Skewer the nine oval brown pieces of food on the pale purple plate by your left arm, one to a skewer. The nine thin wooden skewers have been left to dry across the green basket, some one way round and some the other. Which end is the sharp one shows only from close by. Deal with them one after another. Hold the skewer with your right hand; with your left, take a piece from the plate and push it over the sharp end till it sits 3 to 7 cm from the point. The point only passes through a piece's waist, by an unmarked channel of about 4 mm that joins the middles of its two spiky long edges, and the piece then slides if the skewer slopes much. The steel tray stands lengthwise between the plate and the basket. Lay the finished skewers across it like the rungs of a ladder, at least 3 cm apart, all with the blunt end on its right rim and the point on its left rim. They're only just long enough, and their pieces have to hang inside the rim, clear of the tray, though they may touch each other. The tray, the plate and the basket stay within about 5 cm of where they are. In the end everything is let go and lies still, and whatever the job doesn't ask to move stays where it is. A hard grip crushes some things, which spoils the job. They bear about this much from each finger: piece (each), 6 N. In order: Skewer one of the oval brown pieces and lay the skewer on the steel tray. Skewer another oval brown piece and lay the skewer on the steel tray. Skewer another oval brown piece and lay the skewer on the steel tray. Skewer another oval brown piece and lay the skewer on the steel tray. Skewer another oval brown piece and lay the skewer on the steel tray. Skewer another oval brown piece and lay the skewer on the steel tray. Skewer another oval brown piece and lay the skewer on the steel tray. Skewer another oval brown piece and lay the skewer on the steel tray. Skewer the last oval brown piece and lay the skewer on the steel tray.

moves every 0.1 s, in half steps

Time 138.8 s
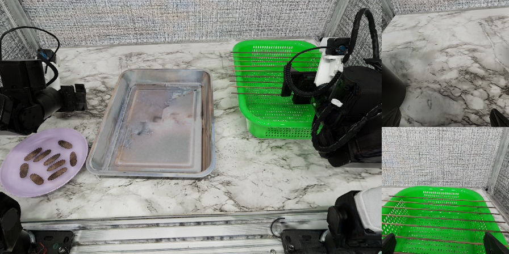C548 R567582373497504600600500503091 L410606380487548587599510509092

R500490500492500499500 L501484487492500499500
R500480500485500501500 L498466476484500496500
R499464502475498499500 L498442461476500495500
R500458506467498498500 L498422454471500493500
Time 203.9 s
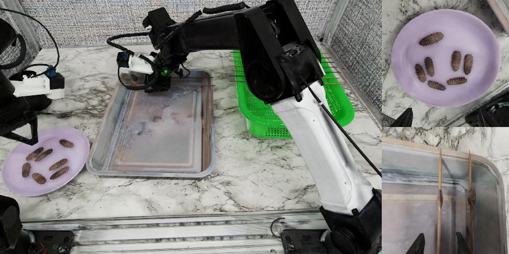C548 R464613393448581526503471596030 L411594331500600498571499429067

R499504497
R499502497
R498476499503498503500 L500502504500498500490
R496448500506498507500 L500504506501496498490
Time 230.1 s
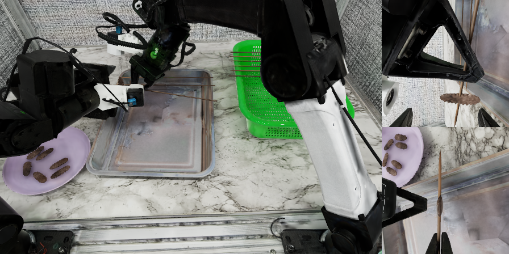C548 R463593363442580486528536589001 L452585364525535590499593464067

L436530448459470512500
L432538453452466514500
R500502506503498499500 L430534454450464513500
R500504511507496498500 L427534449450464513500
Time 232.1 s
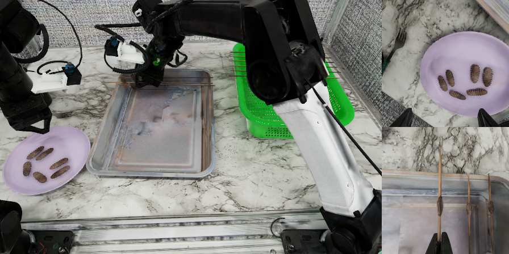C548 R460602381445583510503490599001 L414592340486597518558523422067

R515552516507502494500 L495512457472488479500
R517556513503504493500 L494512459473486481500
R517552511501504492500 L499510463477490483500
R516542515503504493500 L503510465480494486500
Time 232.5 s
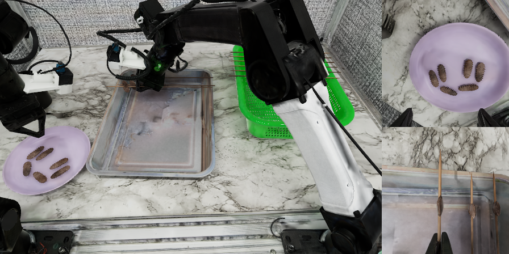C548 R460606382444582511502488599001 L412593337492599508567511426067

R517544513503504493500 L501506468482496487500
R518550509501504492500 L501506470482494487500
R521554508499504491500 L501506470482494485500
R518548509499504491500 L502506471483498487500
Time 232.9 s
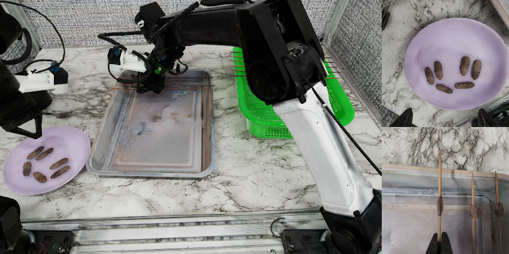C548 R460608382444582512502487599001 L411593335496600504571506430067

R518542509499504491500 L506506472485500488500
R518538509499504491500 L509504476488504491500
R521534508499504491500 L508504478488504491500
R521532508499504491500 L508504478489506494500
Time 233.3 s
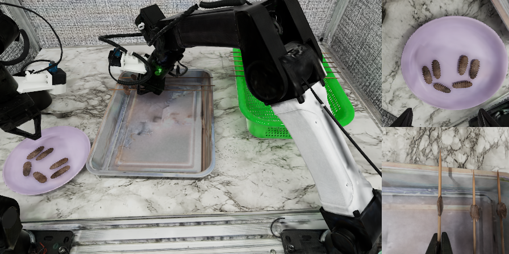C548 R460610382445582512502487599001 L411593335497600503572504431067

R519530507499504491500 L508504478489506494500
R514522503500504494500 L507502481491504495500
R506512500 L505502487493502495500
L503502493
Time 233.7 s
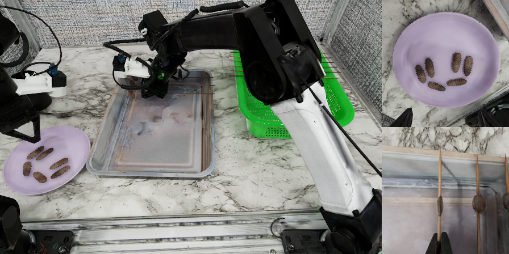C548 R462613383447584512503487599001 L412593333500600499571500429067

L501502496
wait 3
R499496497
R499496497
hold
R501498498
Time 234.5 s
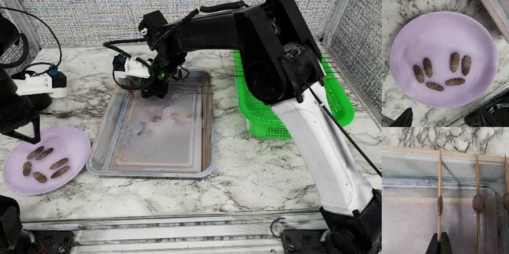C548 R462613383447584512503487599001 L412594332501600498571498429067

R500498500500500500527
R500498500500500500527
R498494499499500502517
R496492499
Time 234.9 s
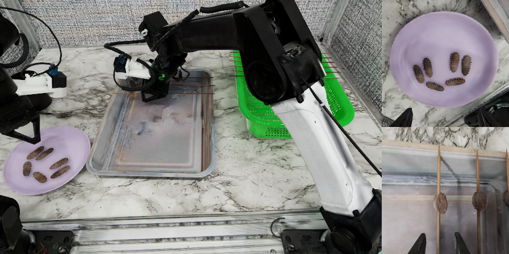C548 R463614383449585514504486599028 L412594332501600498571498429067

R496492499
R496492499
R494466498502498507500 L500502500500498500486
R494440500507498511500 L500502500500494500486
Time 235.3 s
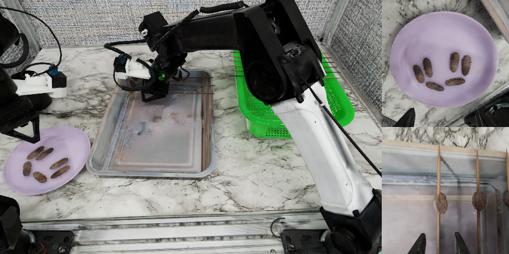C548 R463614383448585514504486599028 L412594332501600498571498429058

R496412500510500514500 L500504500500492500492
R498384499513504518500 L500504500500488500500
R499380502514506518500 L500506500500488500500
R521398501510522514500 L503508499499484502500
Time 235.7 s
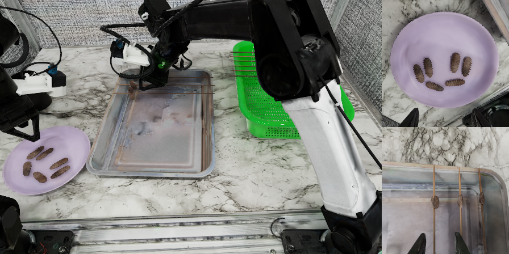C548 R463601383444581519506481598028 L412594332501600499573499432054

R544426504505536510500 L503510497499480502500
R562450506500550506500 L503512497499474502500
R569452515500558504500 L504514495499472502500
R572452525502562505500 L505514498500468500500
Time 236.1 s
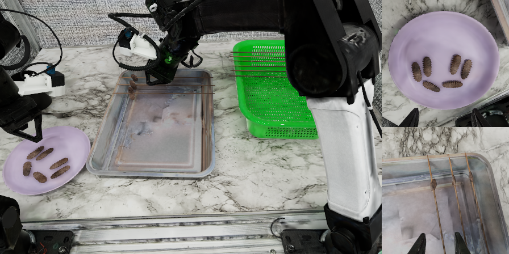C548 R472596380449581528526484595028 L412595332501600498581498441054

R573450528502564505500 L505514498500468500500
R576454526502564505500 L505512498500466500500
R577458523502566507500 L507512498500466500500
R580462522502566507500 L508514497500466500500
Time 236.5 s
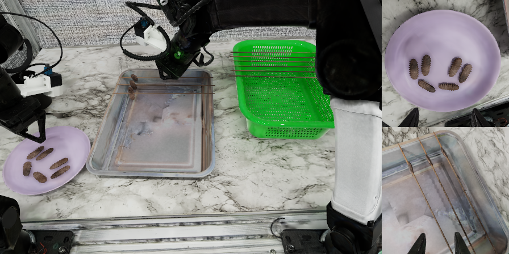C548 R482592381458582539551486585028 L412596332501600498589498455054

R580464520500566506500 L508514497502466501500
R580462522502566507500 L508514497502466501500
R583466519500566506500 L509512499502466501500
R588470512499566504500 L508510501502466501500
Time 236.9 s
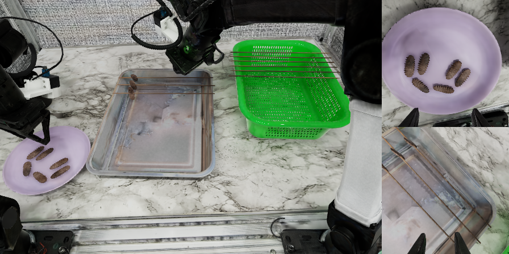C548 R492588382470582548574488567028 L413598331501600498595499469054

R588472510499566504500 L507510498502466501500
R591474509499566504500 L507512498502466501500
R592476507498566506500 L508512497502466501500
R592476505498566506500 L507512498502466501500
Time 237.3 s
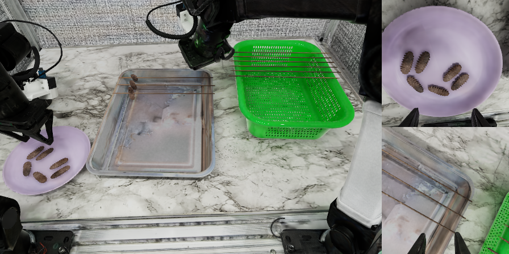C548 R503586383483583553590491543028 L414600331501600498599499485054

R593476503498566506500 L507510498502466501500
R591476502499566504500 L507510498502464501500
R592478501500566504500 L507512498502464501500
R591476502502566505500 L508512497502466501500
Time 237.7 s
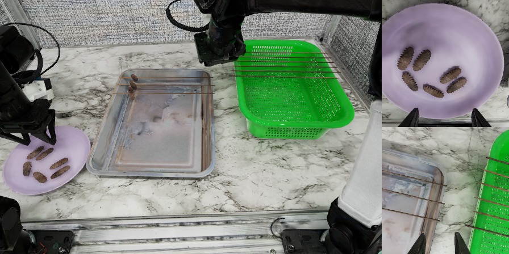C548 R514585383497585552599494515028 L415602331501600498600499501054

R588472504504566506500 L507512498502466501500
R588470504505566504500 L507512498502466501500
R587470503505566504500 L507512498502466501500
R584468504509566505500 L507512498502466501500
